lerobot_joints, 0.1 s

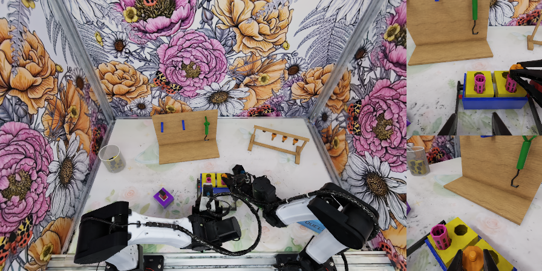R joints 40 93 21 57 -4 -1, 295 -33 113, 69 68 -24, 71 -71 1, 20. L joints -79 86 43 -18 -67 -59, 204 48 139, 94 -1 -35, -1 -100 -1, 34. Camera -134 67 880, 65 -1 -76, -1 -100 0
{"right_j1.pos": 40.5, "right_j2.pos": 93.2, "right_j3.pos": 21.0, "right_j4.pos": 57.3, "right_j5.pos": -3.8, "right_j6.pos": -0.6, "right_grip.pos": 22, "left_j1.pos": -79.1, "left_j2.pos": 86.1, "left_j3.pos": 43.4, "left_j4.pos": -18.3, "left_j5.pos": -66.7, "left_j6.pos": -58.7, "left_grip.pos": 37}

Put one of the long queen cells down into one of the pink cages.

{"right_j1.pos": 40.3, "right_j2.pos": 94.7, "right_j3.pos": 20.4, "right_j4.pos": 58.7, "right_j5.pos": -4.6, "right_j6.pos": -0.5, "right_grip.pos": 10, "left_j1.pos": -79.1, "left_j2.pos": 86.1, "left_j3.pos": 43.4, "left_j4.pos": -18.3, "left_j5.pos": -66.7, "left_j6.pos": -58.7, "left_grip.pos": 36}
